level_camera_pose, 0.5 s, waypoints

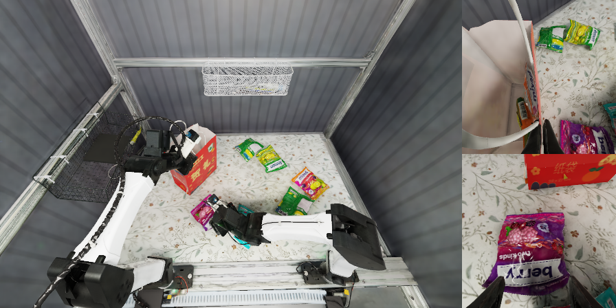R -56 709 252, -50 70 51, 71 0 70, 64. L -148 528 410, 42 66 62, 78 9 -62, 2. Camera 797, 0 78 63, 100 0 0
R486677313450570551571500570064 L463632353542566562578509438002

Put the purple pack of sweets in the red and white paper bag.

R486677314450569552572499570064 L463632354552564556574499433000
